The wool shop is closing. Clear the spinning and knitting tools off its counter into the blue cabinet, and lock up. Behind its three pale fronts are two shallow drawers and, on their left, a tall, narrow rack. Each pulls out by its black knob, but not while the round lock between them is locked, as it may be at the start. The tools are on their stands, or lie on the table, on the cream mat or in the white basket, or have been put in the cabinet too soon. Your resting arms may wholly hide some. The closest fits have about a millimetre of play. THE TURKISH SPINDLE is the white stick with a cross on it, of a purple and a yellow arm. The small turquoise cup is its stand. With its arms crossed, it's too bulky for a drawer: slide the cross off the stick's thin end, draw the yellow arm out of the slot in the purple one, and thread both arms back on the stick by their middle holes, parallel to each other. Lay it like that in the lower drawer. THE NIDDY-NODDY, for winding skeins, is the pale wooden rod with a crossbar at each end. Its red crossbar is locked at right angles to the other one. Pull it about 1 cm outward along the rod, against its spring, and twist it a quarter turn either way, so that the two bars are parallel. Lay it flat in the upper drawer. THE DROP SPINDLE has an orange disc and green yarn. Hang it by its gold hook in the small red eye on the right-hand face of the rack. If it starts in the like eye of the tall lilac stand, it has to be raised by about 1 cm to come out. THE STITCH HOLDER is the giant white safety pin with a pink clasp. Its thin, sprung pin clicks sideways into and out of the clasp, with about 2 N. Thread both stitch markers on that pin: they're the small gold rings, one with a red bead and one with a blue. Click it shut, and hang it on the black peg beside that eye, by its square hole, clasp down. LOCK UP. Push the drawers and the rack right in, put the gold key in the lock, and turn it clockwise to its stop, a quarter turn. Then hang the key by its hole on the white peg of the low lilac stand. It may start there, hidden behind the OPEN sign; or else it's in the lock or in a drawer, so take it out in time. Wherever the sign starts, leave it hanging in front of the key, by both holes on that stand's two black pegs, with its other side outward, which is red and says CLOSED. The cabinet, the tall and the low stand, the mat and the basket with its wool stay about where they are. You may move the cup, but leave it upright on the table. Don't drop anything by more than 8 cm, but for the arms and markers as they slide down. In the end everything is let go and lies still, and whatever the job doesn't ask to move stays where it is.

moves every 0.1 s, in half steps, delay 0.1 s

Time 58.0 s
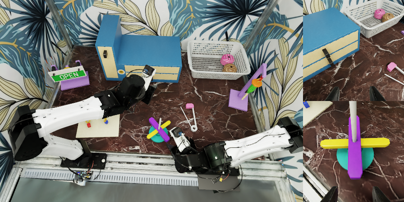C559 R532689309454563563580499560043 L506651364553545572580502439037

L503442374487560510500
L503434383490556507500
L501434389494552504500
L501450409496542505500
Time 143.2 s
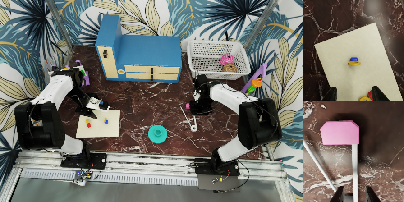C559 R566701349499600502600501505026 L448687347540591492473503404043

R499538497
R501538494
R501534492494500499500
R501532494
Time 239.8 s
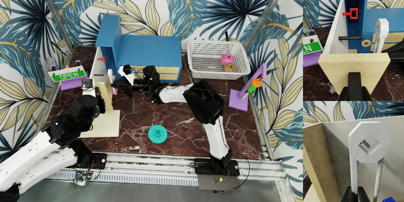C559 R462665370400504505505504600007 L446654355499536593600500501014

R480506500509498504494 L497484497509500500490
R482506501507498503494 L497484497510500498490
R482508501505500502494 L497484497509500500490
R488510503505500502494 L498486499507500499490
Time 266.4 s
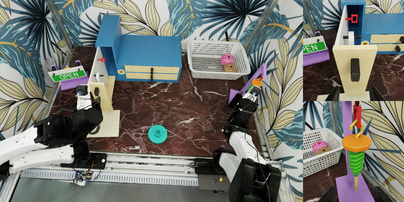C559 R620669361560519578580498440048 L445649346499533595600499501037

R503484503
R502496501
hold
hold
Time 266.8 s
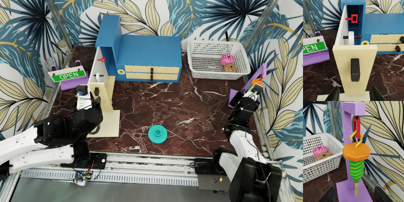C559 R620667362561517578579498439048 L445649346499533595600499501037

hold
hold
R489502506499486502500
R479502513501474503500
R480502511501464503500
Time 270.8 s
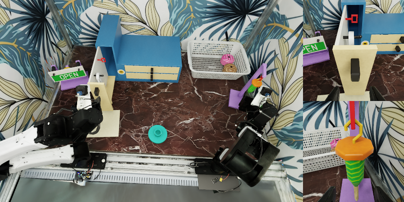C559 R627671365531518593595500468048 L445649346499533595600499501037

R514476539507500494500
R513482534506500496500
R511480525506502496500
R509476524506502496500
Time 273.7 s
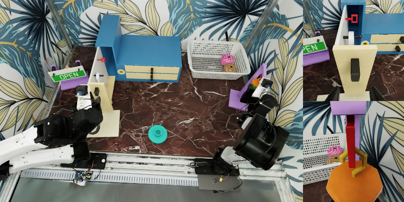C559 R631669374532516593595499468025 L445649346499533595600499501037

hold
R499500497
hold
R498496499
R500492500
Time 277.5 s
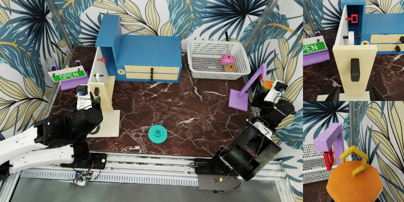C559 R635660363528512595596497472026 L445649346499533595600499501037

R444550419486484527490
R450548439487486525490
R459542440490486524490
R466536437490488522490
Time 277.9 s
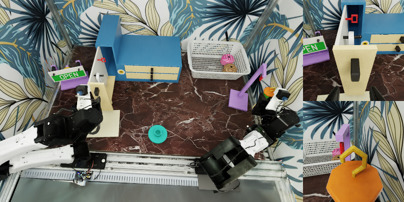C559 R630657352524512596597497476026 L445649346499533595600499501037

R473526427492492518490
R470504450495482511490
R472492475494474508490
R467484520494464508490
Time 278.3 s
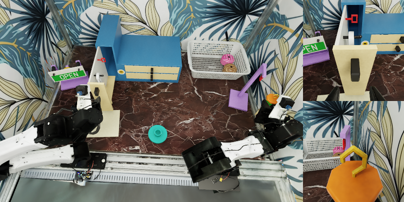C559 R629653342523511597597492478026 L445649346499533595600499501037

R462486551495460511490
R461502559494464515490
R457508562495468517490
R457508562494472515490
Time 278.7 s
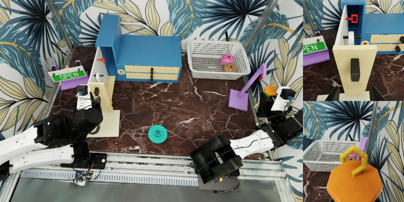C559 R625648351504512599600492497026 L445649346499533595600499501037

R452504570494472513490
R469504552495482511490
R470508548494486513490
R464512552494486515490
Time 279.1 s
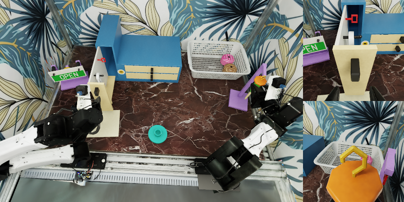C559 R617646360489512599599491512026 L445649346499533595600499501037

R452510564494480515490
R463512549492484514490
R465512546493486512490
R455512548493486512490
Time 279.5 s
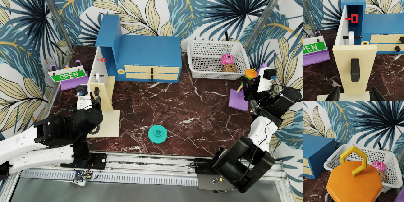C559 R609645369477512597597492524026 L445649346499533595600499501037

R442514557491480511490
R457516544490486513490
R458516541491488511490
R449518541491486511490
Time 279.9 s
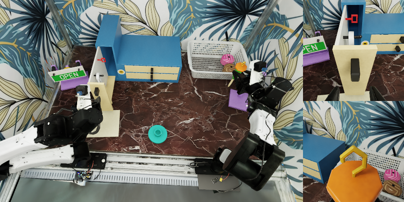C559 R600644376466512593593492535026 L445649346499533595600499501037

R433520549489480510490
R450520539489486510490
R450520535489488510490
R444522532490486509490
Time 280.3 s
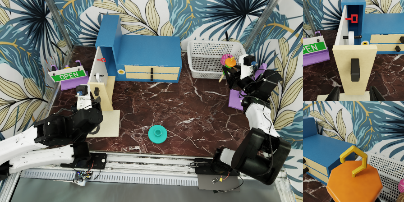C559 R590644383456512589589493545026 L445649346499533595600499501037

R428522538488482508490
R445524530488486508490
R446524529488488508490
R440526528488486508490
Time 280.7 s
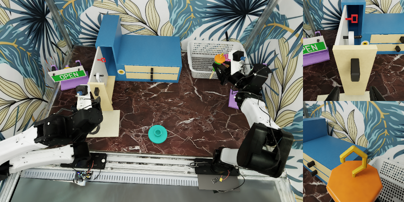C559 R579644387447512584584493554026 L445649346499533595600499501037

R425528532488482508490
R441528524488486508490
R443528521487488505490
R437526518487488505490
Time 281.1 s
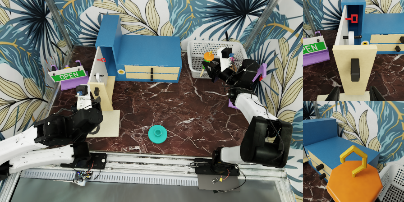C559 R568646391438512578578493563026 L445649346499533595600499501037

R420528522487484505490
R436532516487486505490
R440534513487488505490
R435534513487488505490
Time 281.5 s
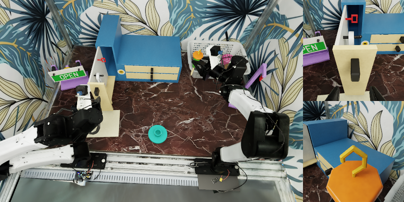C559 R556646393431512571571493570026 L445649346499533595600499501037

R420532513488484503490
R434532510488486503490
R440534508486488502490
R435534509486488502490
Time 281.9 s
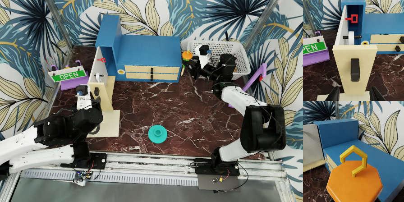C559 R545647393424511564564493576026 L445649346499533595600499501037

R421536507486486502490
R433538503486488502490
R436540502487488501490
R435540504487488501490
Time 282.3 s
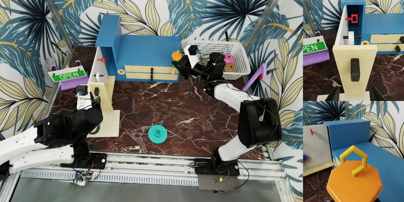C559 R533649393419511557557494582026 L445649346499533595600499501037

R420540504487486501490
R435540500485488500490
R435542500485490500490
R434542501485490500490
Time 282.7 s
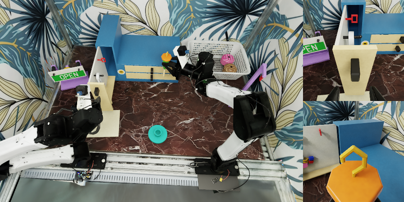C559 R522651393414511550550494586026 L445649346499533595600499501037

R420546502486488498490
R433548499486490498490
R436548502486492498490
R432546505486494498490
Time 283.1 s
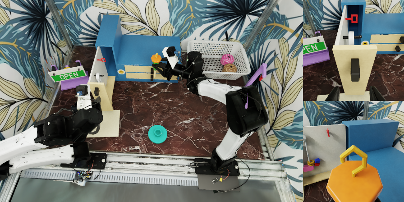C559 R510653392411511544544494590026 L445649346499533595600499501037

R418546508486492498490
R433546503486492498490
R436550507484494497490
R433552512485496495490
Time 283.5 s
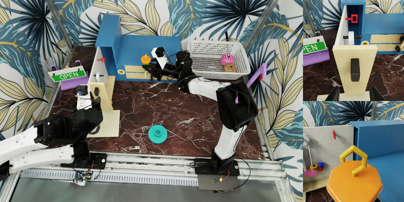C559 R498655392408511539538494592026 L445649346499533595600499501037

R418552517485496495490
R433554508483496495490
R434560510481498494490
R435564518479500493490
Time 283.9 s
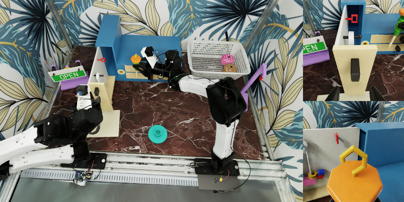C559 R487656394407510535535493593026 L445649346499533595600499501037

R422566524480500491490
R435570513478500490490
R433572512476500490490
R432570516478500490490
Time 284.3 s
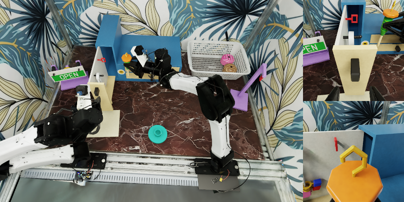C559 R476657396406510534533493594026 L445649346499533595600499501037

R420568524480500491490
R436572516479500489490
R443574510479500489490
R450570509479500489490
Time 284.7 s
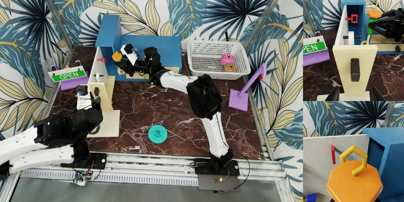C559 R464658399406509533532493594026 L445649346499533595600499501037

R452564510482500492490
R456566507482500492490
R466570503481500489490
R471570502481502489490
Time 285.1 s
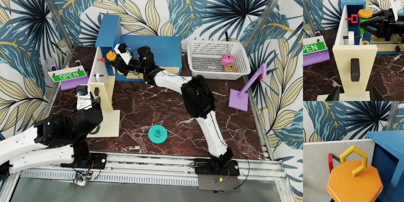C559 R458658401406508532531492595026 L445649346499533595600499501037

R476566500481502489490
R477566498481502489490
R476568496481500489490
R476568494481500489490
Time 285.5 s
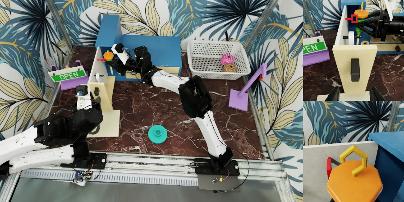C559 R455658401406508533532493594026 L445649346499533595600499501037

R477570492481500489490
R476568490481498489490
R481568489481498489490
R481568487481498489490
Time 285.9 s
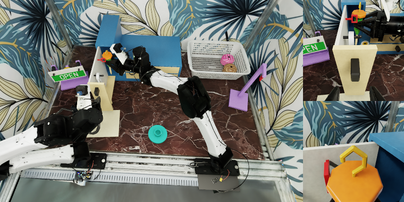C559 R454658402406508534534493594026 L445649346499533595600499501037

R484568486481496487490
R486568487481496487490
R486568487481496487490
R486568487482496490490
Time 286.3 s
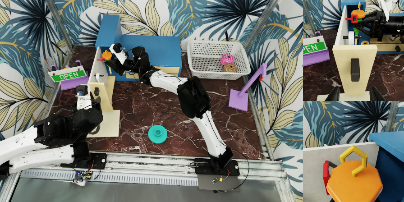C559 R453659402406509534534494594026 L445649346499533595600499501037

R486562487484496491490
R490548487488496493490
R492528488492496494490
R502504496
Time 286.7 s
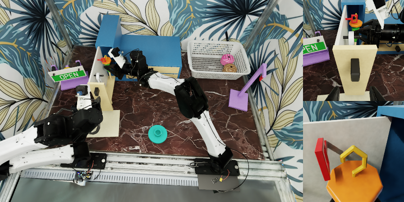C559 R451667398406516531531499595026 L445649346499533595600499501037

R511494509
R513492515
R510490511
R509490510
R509492510
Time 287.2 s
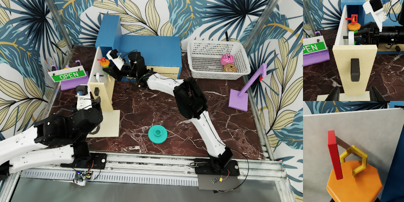C559 R450668398406516530531500595026 L445649346499533595600499501037

R506492507
R503492503
R500490500
R500490500
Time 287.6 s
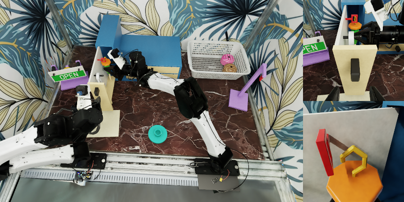C559 R451668399406516531531500595026 L445649346499533595600499501037

R501490498
R499490497
R500488496
R500484496
R502484496
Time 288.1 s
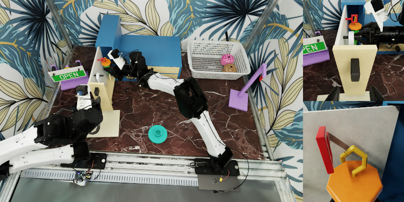C559 R451668399406516531531500595026 L445649346499533595600499501037

R501482498
R501480498
R501480498
R501480498
R503480499
R503482499
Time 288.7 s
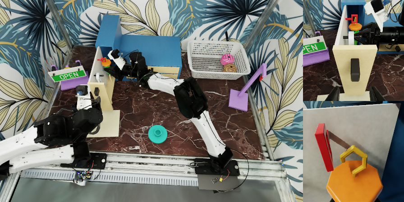C559 R452668399406516531532500595026 L445649346499533595600499501037

R503486499
R500496500
R498504499
R500508500
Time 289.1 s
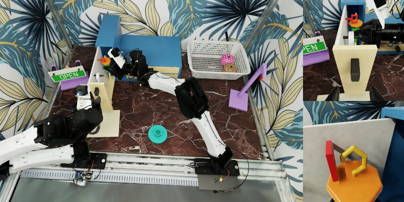C559 R452665399406515531532499595026 L445649346499533595600499501037

R500508500
R500508500
R500506500
R500504500
R500504500
R500504500
R500504500
hold
R498502499
hold
R499500497
R498500495
R499500493
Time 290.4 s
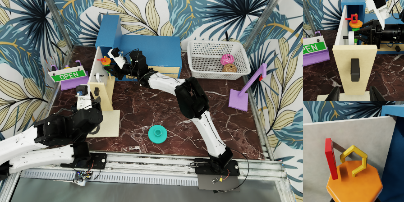C559 R452666399406515532532499595026 L445649346499533595600499501037

R496498489
R495494487
R493488486
R490486483
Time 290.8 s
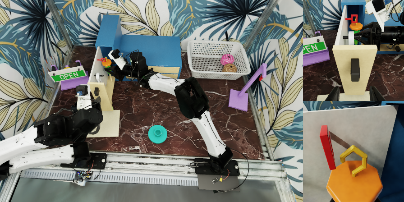C559 R452669398407517532533500595026 L445649346499533595600499501037

R489482480505498504490
R491480481505498504490
R492478483504498506490
R493474486504498506490
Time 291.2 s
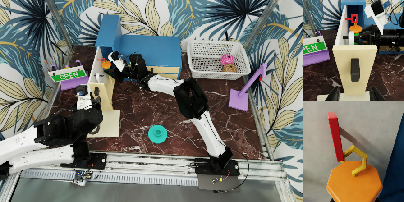C559 R452670397407518532532500595026 L445649346499533595600499501037

R494472489504498506490
R493472490505498504490
R493472490
R493472490
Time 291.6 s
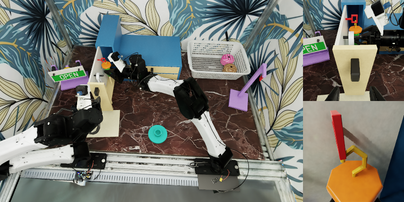C559 R452670397407517532532500595026 L445649346499533595600499501037

R493472490
R493474490
R493474490
R495474491
R495476491
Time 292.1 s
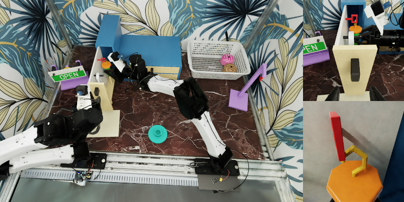C559 R452670397407517533533500594026 L445649346499533595600499501037

R495476491505498504490
R495476491505496504490
R495476491505496504490
R495476491504496506490
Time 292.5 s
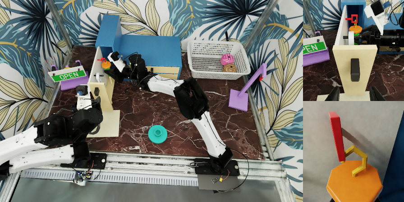C559 R452670397407518533534500594026 L445649346499533595600499501037

R494478493504496506490
R494478493504496506490
R494478493505496504490
R494478493505498504490
R494478493505498504490
R496478494505498504490
R496480494505498504490
R496480494505498504490
R496480494505498504490
R496480494505498504490
R496480494505498504490
R496480494505498504490
R496482494505498504490
R496482494505498504490
R495482496505498504490
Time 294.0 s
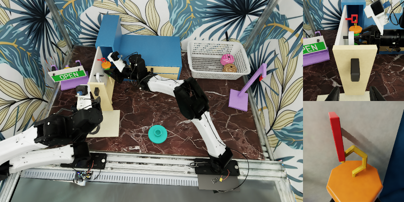C559 R452670396407518533534501594026 L445649346499533595600499501037

R495482496505498504490
R497482497505496504490
R497482497505498504490
R497482497505498504490
R497482497505498504490
R497484497505498504490
R497484497505498504490
R497484497505498504490
R497484497505498504490
R497484497505498504490
R497484497505498504490
R497484497505498504490
R498486499
R499488502
R501492507503498503490
R503496512502500501490
R504498515
R505502518500500500490
R506500520
R506500520
R506496520
R506492520502498501490
R505488519
R504482521505498504490
R503480519505498504490
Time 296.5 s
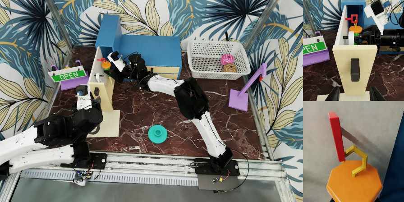C559 R452670396407519532533502594026 L445649346499533595600499501037

R501478518507498505490
R502478516507498505490
R501476513507498505490
R501476513507498505490
R500476515507498505490
R502478516507498505490
R500478515507498505490
R501478513507500505490
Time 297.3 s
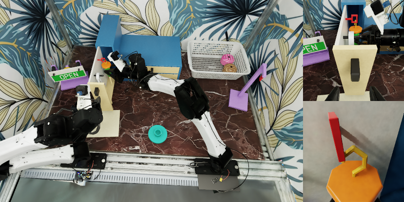C559 R452670396407520531532502595026 L445649346499533595600499501037

R501478513508500508490
R501478513509502508490
R499478513509502508490
R499478513509502508490
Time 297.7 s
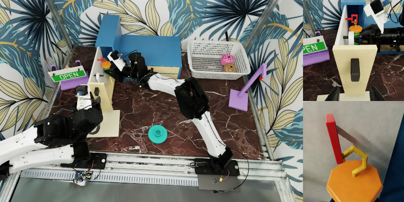C559 R452670397407521531532502595026 L445649346499533595600499501037

R500480511509502510490
R499494506506502507490
R502522505
R502522505
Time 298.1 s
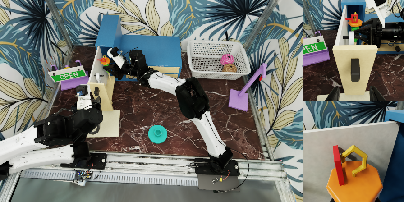C559 R451664398406516530531499595026 L445649346499533595600499501037

R502522505
R502520505
R502520505
R502520505
R502520505
R502520505
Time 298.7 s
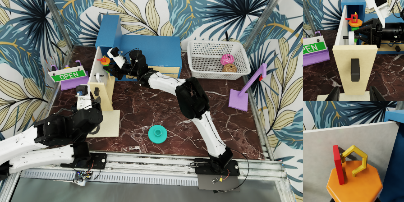C559 R452664398406515531531499595026 L445649346499533595600499501037

R502520505
R503518508
R503516508
R504512511498502499490
R505508513
R504506515
R504506515
R504508515
R504510515
R503512512
R502514510
R502514510
R501514507
R501514507
R503514508
R503514508
R503514508
R501514507
R501514507
R501514507
R501514507
R501512507
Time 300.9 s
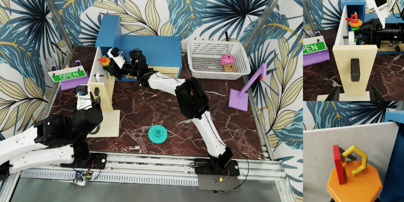C559 R451664398406514530530499595026 L445649346499533595600499501037

R502514505
R502512505
R502512505
R502512505
R502512505
R502512505
R502512505
R502512505
R502512505
R502512505
R502510505
R503510508
R503508508499502497490
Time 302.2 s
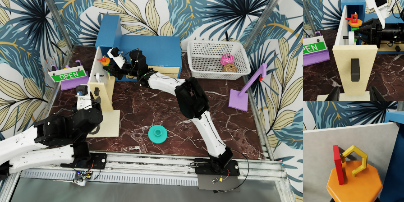C559 R451664398405513530530499595026 L445649346499533595600499501037

R504506511
R507504514498500499490
R507504514
R510504513
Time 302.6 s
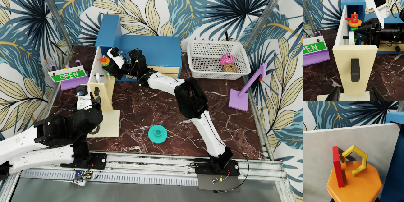C559 R451664398405513528528499596026 L445649346499533595600499501037

R510508513497506497490
R510510511497506497490
R511512509497508497490
R510514507498508495490
R510514507498508495490
R509514504497508497490
R509514504497508497490
R509514504497508497490
R509514504497508497490
R509514504497508497490
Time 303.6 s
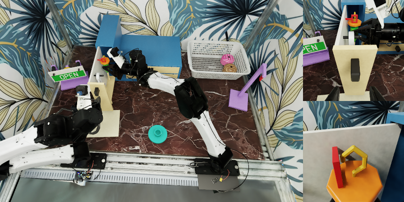C559 R450664398405512529529498596026 L445649346499533595600499501037

R509514504496506494490
R510514502494504493490
R510514502492504492490
R508514501492502492490
